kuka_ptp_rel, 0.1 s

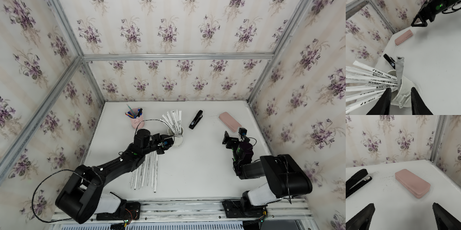R joints 3 89 12 66 11 4, 364 -314 118, 98 -13 -17, -14 -99 -4, 84. L joints -28 79 33 25 31 45, 300 48 172, 47 -83 -30, -81 -26 -53, 28. Camera -126 51 877, 65 -1 -76, -2 -100 0

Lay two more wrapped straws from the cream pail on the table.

L: PTP_REL {A1 0.02, A2 -0.02, A3 -0.04, A4 0.08, A5 -0.06, A6 -0.12}
L: GRIP(28.4)
